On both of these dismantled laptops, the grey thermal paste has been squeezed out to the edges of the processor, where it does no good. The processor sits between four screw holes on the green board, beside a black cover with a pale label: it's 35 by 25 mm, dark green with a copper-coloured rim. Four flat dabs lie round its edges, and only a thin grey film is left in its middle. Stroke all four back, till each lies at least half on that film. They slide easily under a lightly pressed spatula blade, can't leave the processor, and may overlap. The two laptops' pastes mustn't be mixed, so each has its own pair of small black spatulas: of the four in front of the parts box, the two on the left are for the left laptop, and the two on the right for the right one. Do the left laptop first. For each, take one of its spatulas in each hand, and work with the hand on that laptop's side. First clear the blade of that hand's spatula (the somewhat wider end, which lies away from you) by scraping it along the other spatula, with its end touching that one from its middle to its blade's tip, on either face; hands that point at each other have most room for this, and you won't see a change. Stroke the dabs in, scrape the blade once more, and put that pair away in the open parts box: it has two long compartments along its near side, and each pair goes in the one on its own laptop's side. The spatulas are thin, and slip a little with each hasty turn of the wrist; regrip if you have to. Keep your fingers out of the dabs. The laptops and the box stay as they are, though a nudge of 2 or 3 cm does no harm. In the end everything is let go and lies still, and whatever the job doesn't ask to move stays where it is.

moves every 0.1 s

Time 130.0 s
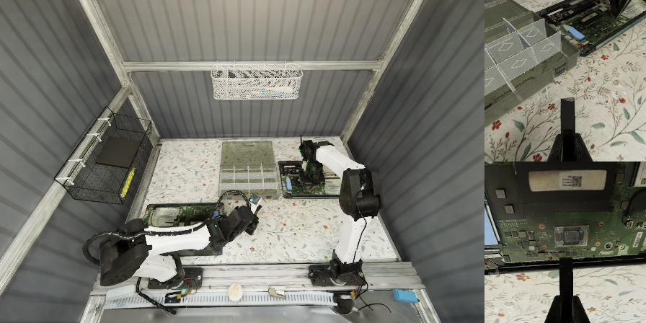C551 R573702369509599492600491502010 L510689336551557565579499439010

R498502521509501502491
R498502519508501502491
R498502519508501502491
R499504515506501501491
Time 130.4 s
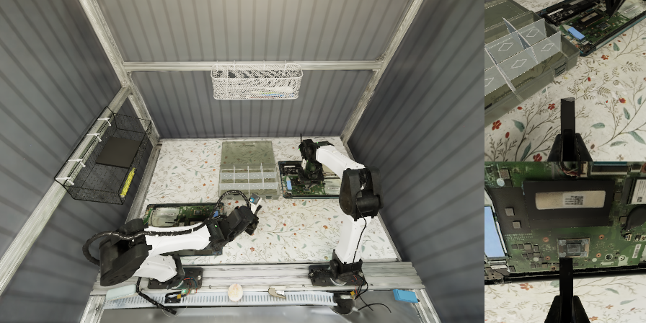C551 R573702372508600497600492502010 L510689336551557565579499439010

R499505512504501501491
R500504509
R500503508
R500501508503501501491
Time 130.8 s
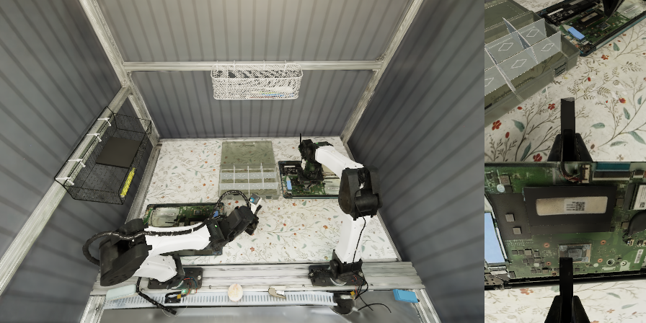C551 R572704373508600497600492502010 L510689336551557565579499439010

R500500508503501501491
R500500508503501501491
R500500507
R501499506
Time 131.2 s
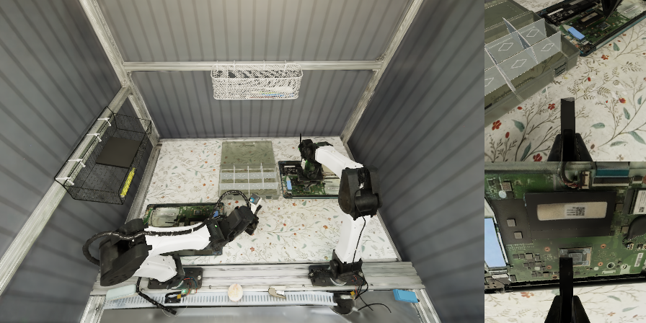C551 R572704374508600498600492501010 L510689336551557565579499439010

R500499504
R500499502
R499499501
hold
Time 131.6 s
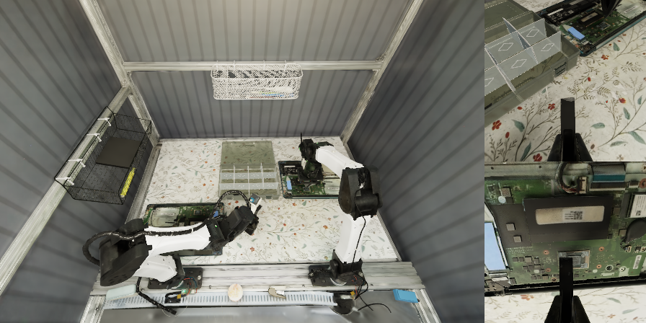C551 R573704375507600499600493501010 L510689336551557565579499439010

hold
hold
R499502501
R499504501499500500491
R499504501
R499503500
R499502499
R499502499
R499502499
R499502499
R500502499
R500502499
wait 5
R502501497
R505501496498501500491
R508501494497502500491
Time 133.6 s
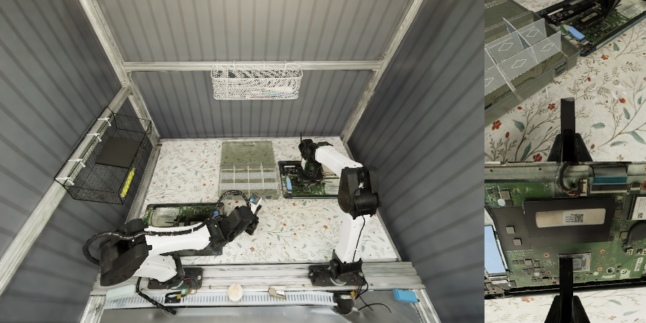C551 R573705375507600499600493500010 L510689336551557565579499439010

R510501493496502499491
R511501491496502499491
R508501492496502499491
R506501492496501499491
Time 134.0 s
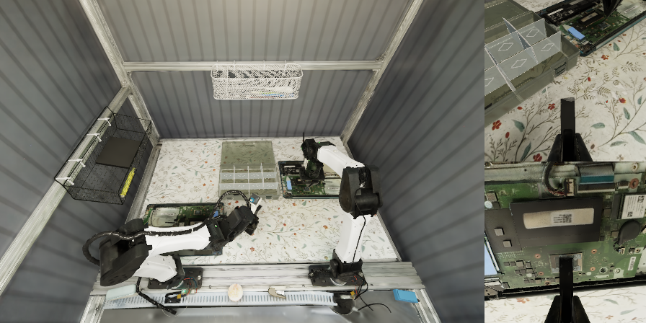C551 R575705375507600498600493498010 L510689336551557565579499439010

R504501492496500499491
R504501492496500499491
R503501493497500500491
R503501493497500500491
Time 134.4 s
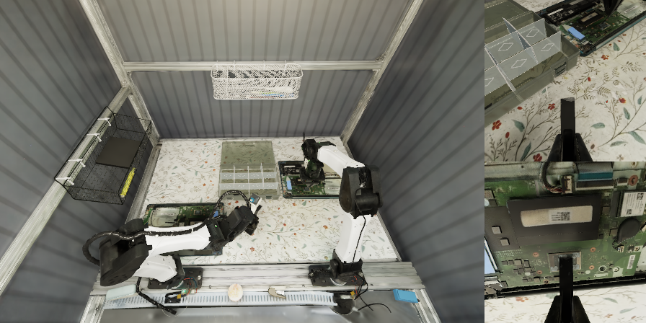C551 R575705375507600498600493498010 L510689336551557565579499439010

R503501494
R503501494
R502501494
R501501495
